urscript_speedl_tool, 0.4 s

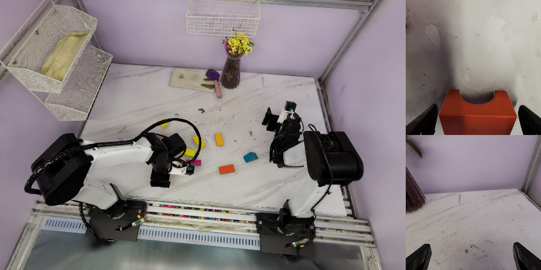R 333 723 529, 17 18 97, 98 1 -18, 91. L -134 812 284, -1 100 0, -8 0 -100, 82. Camera 832, 1 87 50, 100 -2 0

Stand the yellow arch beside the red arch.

speedl(in_tool([0.000, 0.000, 0.000, 0.00, 0.00, 0.00]), a=5) # right
rq_move(0) # right
speedl(in_tool([-0.011, 0.010, -0.070, -0.04, -0.07, -0.05]), a=5) # left
rq_move(22) # left
